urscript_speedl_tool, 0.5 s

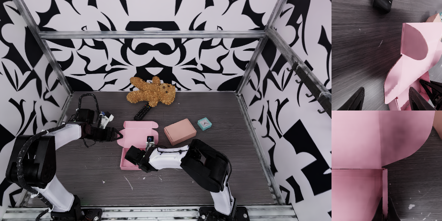R -63 853 374, 2 86 51, 100 -2 -1, 5. L -244 800 471, 63 73 28, 78 -57 -26, 66. Camera 878, 1 78 63, 100 -1 0

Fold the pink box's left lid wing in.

speedl(in_tool([0.000, 0.000, 0.000, 0.00, 0.00, 0.00]), a=5) # right
rq_move(255) # right
speedl(in_tool([0.002, 0.041, 0.027, 0.00, 0.00, 0.00]), a=5) # left
rq_move(78) # left
